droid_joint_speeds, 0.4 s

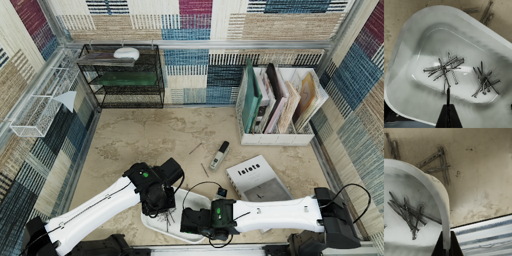R joints 83 95 70 -61 17 103, 90 -4 99, 28 4 -96, -34 -93 -13, 5. L joints -48 69 60 -75 1 -56, 131 152 143, 2 -9 -100, 14 -99 9, 2. Camera -112 62 886, 62 -2 -78, -2 -100 0

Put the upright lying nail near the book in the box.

[0.00, 0.00, 0.00, 0.00, 0.00, 0.00, 1.00, 0.02, 0.02, -0.33, 0.35, -0.01, 0.06, 0.79]
